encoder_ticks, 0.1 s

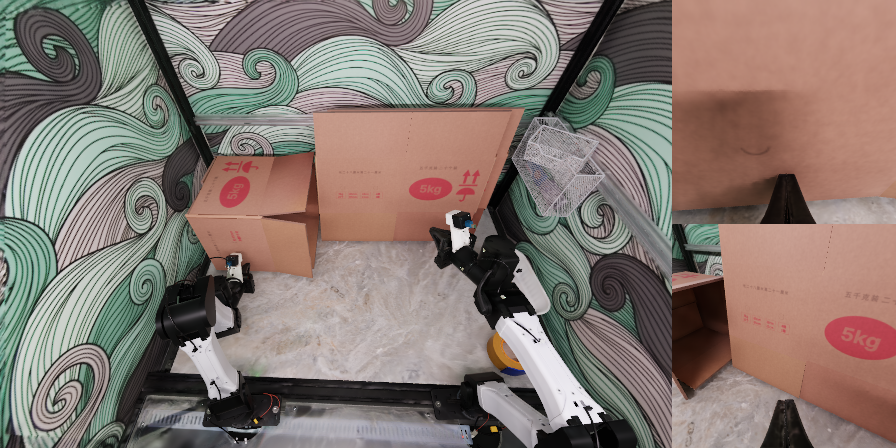R joints 4 57 46 1 -21 -4, 349 -217 310, 89 42 -17, 43 -90 1, 0. L joints 16 113 26 70 23 6, 419 352 55, 96 -14 -26, -14 -99 1, 0. Camera -110 38 911, 64 0 -77, -2 -100 -2
2093,2702,2570,2055,1811,2004,0,2233,3333,2347,2844,2307,2118,0

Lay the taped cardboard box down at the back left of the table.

2093,2702,2570,2055,1811,2004,0,2221,3361,2387,2840,2269,2109,0
